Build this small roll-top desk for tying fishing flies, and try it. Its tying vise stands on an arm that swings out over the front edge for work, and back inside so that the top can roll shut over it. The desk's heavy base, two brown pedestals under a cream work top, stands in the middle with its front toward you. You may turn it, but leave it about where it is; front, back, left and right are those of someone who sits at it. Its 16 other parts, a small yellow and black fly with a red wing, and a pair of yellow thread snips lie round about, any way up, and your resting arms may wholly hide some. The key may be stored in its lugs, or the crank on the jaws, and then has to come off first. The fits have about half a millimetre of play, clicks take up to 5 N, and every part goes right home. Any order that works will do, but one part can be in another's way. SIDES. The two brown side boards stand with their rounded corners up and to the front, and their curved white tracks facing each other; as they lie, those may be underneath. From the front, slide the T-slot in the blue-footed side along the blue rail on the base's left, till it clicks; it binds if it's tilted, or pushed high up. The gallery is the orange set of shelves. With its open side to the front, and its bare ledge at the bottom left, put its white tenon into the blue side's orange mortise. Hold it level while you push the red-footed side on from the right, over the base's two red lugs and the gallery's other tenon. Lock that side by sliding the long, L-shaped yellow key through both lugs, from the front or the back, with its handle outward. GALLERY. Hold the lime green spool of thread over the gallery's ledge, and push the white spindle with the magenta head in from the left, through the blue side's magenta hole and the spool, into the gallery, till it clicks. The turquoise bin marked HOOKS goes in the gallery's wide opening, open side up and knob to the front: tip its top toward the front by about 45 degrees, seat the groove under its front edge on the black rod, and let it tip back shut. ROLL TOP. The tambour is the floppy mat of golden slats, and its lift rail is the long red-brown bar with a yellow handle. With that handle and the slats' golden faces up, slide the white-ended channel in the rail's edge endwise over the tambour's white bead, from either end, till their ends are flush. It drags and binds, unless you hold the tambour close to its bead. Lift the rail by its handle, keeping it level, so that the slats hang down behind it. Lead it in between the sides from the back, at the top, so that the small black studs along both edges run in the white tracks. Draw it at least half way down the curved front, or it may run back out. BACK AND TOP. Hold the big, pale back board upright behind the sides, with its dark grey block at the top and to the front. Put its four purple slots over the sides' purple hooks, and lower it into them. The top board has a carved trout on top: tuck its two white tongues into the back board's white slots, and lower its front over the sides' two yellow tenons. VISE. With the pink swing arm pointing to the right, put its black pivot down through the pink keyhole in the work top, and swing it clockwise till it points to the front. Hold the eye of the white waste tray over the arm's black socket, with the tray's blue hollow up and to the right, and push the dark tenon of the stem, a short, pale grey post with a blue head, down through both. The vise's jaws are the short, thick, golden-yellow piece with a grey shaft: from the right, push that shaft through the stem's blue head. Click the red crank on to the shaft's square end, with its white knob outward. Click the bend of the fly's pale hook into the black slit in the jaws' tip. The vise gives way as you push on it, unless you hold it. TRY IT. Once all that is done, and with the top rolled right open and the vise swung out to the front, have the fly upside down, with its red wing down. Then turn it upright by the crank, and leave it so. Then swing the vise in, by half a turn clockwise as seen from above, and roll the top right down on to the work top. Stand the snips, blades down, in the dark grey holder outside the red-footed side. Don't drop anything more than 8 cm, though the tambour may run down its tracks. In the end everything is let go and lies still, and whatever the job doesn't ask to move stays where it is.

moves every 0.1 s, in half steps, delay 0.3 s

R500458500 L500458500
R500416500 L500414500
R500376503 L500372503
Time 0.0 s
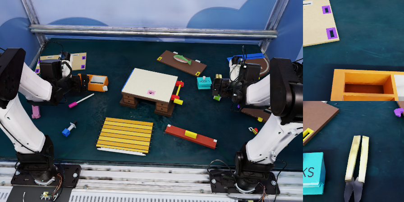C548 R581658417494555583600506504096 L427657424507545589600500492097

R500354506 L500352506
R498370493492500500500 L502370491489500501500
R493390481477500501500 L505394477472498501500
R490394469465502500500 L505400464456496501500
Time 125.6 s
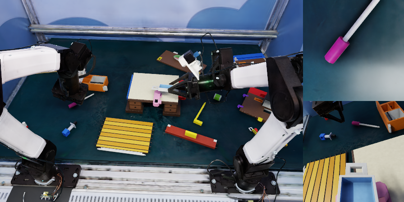C548 R520637388404528507515529594033 L431656387476594523594528482054

R499498489523492502490 L498488428463520488500
R499498489520492502490 L498488434465518488500
R499500489520492502490 L502492435464516486500
R499502489518494500490 L508494440465514485500
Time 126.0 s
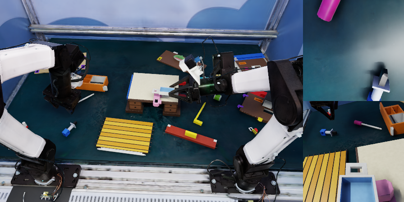C548 R520638385404527507512518598033 L426656376479598504591521465054

R501502490517494502490 L511496446467512486500
R501498493514496502490 L512498457473510489500
R501498496513496501490 L517502467478506488500
R500498494510496501490 L519504476482504490500
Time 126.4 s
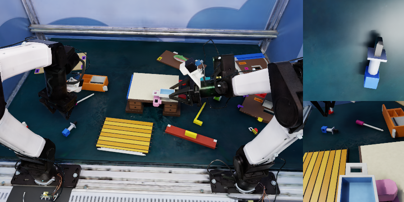C548 R521639384404527506510511599033 L426656370482598492589513456054

R500498494510496501490 L522506482484502491500
R501500493510496501490 L522506485484504491500
R501500493509496502490 L522506488487502491500
R500500494507496501490 L521502486491502492500
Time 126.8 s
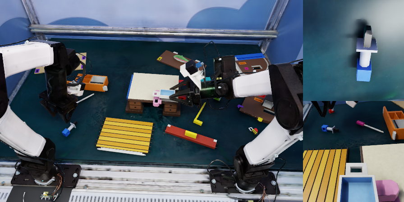C548 R521639383404526507509507599033 L427657368483597485588508453054

R500498497506496503490 L518498486493502493500
L515496487494502492500
L515496487495500493500
L515496487495500493500
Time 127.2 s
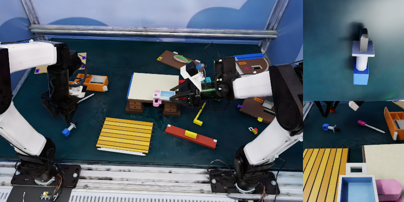C548 R521639382404526506508505600033 L427658368483597482587506452054

L512496487495500493500
L511496488494500495500
L508496488496498496500
L504496490
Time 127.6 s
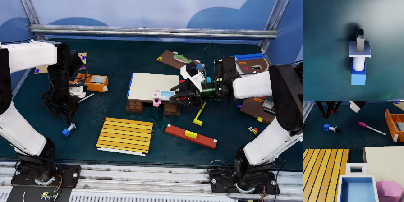C548 R521638382403525506507503600033 L428658368484597482587505451054

L501496493
L498496496
L499498499
hold
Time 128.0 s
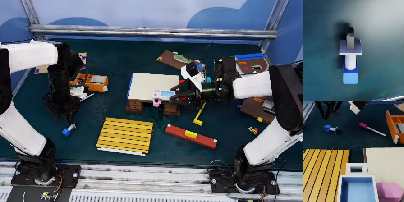C548 R521638382403525505506502600033 L429658366487597480587502451054

hold
hold
L496520496501500501482
L492540490501498501482
L494544489500498500490
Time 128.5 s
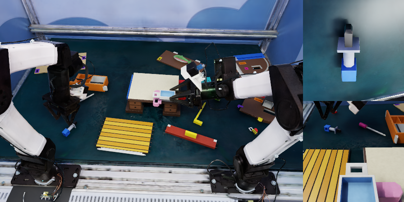C548 R521638382403525505506503600033 L429658366487597479587502451054

L494546489
L496544496
L494538497
L494536497
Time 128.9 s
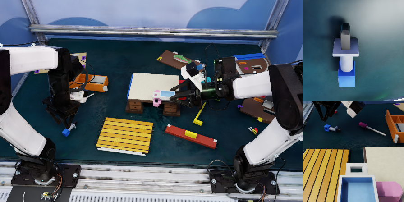C548 R521639382403525505506503600033 L429662364487597479587501451037

L496534499
L494536495
L493530493
L493530493
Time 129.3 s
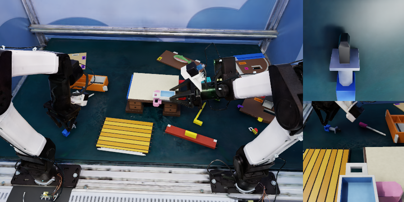C548 R521639382403525505506503600033 L429665364487597480587502451037

L493530493
L492534490
L492534490
L493528493
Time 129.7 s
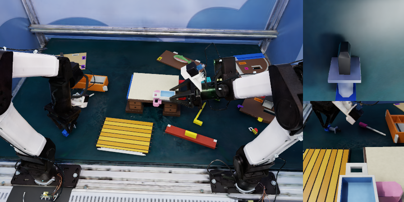C548 R521639382403525505506503600033 L429668363487597482587502452037

L493522493
L493518493
L494518492
L492516490
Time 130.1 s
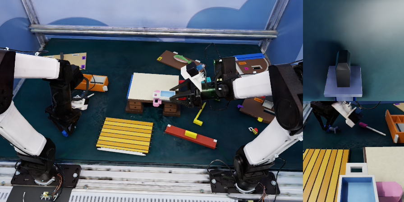C548 R521639382403525505506503600033 L428670363487597482588502452037

L494516489
L495514490
L498508496
hold
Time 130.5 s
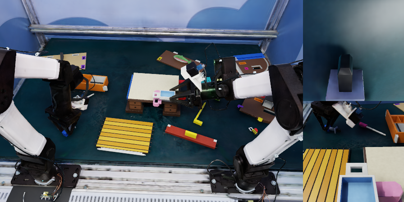C548 R521639382403525505506503600033 L428671363487597481588502452037

hold
hold
hold
L499500499500500500464
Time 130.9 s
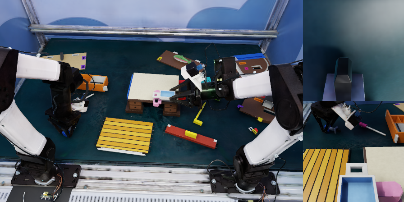C548 R521639382403525505506503600033 L428672362487597480588502452037

L499500499500500500464
L499500499500500500485
L500500500500500500486
L500500500500500500485
